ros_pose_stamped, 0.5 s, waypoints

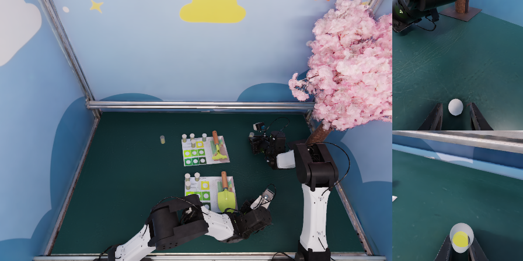R 569 -227 17, 83 37 -41, 40 -91 0, 19. L 218 -208 38, 66 -59 -47, -67 -75 0, 34. Camera -129 64 895, 65 -1 -76, 0 -100 1
right_pose: {position: {x: 0.5687, y: -0.2267, z: 0.0167}, orientation: {x: -0.821, y: -0.174, z: -0.532, w: 0.112}}
right_gripper: {position: 0.0192}
left_pose: {position: {x: 0.2176, y: -0.2079, z: 0.0380}, orientation: {x: 0.801, y: -0.304, z: 0.482, w: 0.186}}
left_gripper: {position: 0.0338}

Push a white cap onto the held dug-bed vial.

right_pose: {position: {x: 0.5366, y: -0.2042, z: 0.0408}, orientation: {x: -0.806, y: -0.257, z: -0.506, w: 0.168}}
right_gripper: {position: 0.0067}
left_pose: {position: {x: 0.2218, y: -0.2132, z: 0.0232}, orientation: {x: 0.797, y: -0.303, z: 0.484, w: 0.195}}
left_gripper: {position: 0.0385}
